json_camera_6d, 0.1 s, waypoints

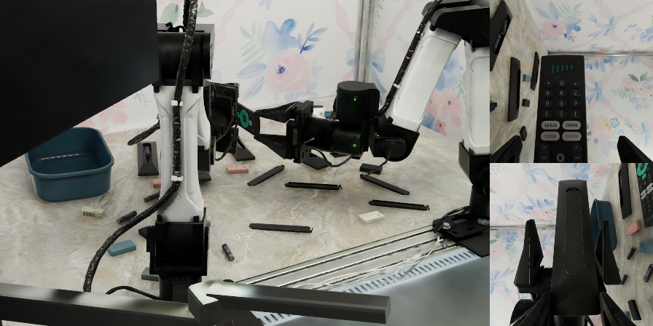R 31 -70 1339, -91 -16 37, 0 92 40, 43. L -23 -104 1399, 38 -36 85, 2 -92 -40, 83. Camera 639, 1 -92 -40
{"right": {"position": [0.031, -0.070, 1.339], "rotation": [0.404, -0.366, 0.839, -0.002, 0.916, 0.400], "gripper": 0.043}, "left": {"position": [-0.023, -0.104, 1.399], "rotation": [-0.925, -0.168, 0.342, 0.020, -0.918, -0.396], "gripper": 0.083}}

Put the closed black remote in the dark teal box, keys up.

{"right": {"position": [0.031, -0.070, 1.339], "rotation": [0.403, -0.361, 0.841, -0.011, 0.917, 0.399], "gripper": 0.033}, "left": {"position": [-0.024, -0.103, 1.401], "rotation": [-0.934, -0.153, 0.322, 0.016, -0.920, -0.391], "gripper": 0.084}}
